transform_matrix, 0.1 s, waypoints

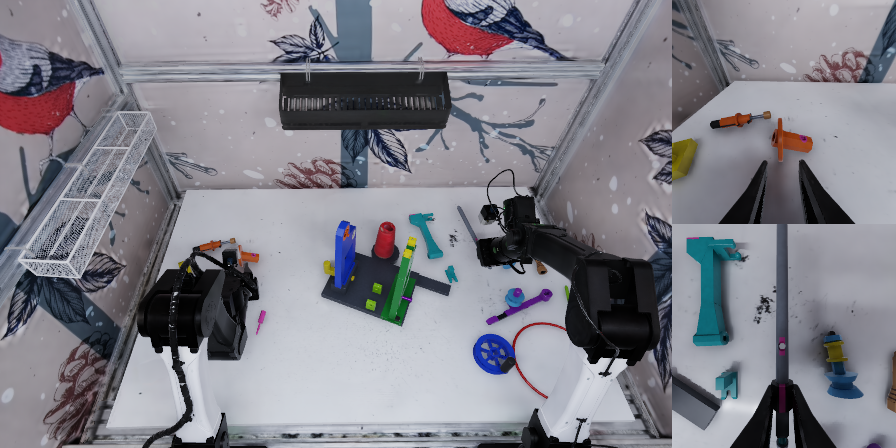R 456 -315 63, 46 8 -88, 14 -99 -1, 20. L 431 316 52, 96 11 -27, 11 -99 -3, 31. Camera -126 71 876, 65 0 -76, -1 -100 0
right matrix: 0.874 0.143 0.464 0.456 0.121 -0.990 0.077 -0.315 0.470 -0.011 -0.882 0.063; gripper: 0.020
left matrix: 0.267 0.107 0.958 0.431 -0.001 -0.994 0.111 0.316 0.964 -0.031 -0.265 0.052; gripper: 0.031

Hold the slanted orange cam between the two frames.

right matrix: 0.873 0.139 0.467 0.455 0.117 -0.990 0.077 -0.315 0.473 -0.013 -0.881 0.063; gripper: 0.015
left matrix: 0.254 0.111 0.961 0.430 0.001 -0.993 0.115 0.318 0.967 -0.028 -0.252 0.051
